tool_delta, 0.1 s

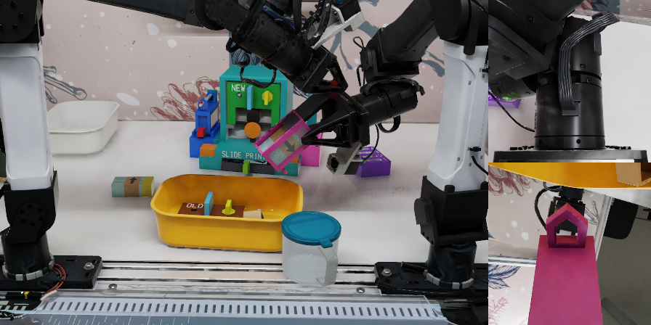R 98 293 857, -92 24 -32, 37 20 -91, 34. L 144 213 858, 74 53 41, 36 20 -91, 14. Camera 467, 0 37 93, 100 0 0

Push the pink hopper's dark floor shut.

R498499500502499499488 L478496491501496501486
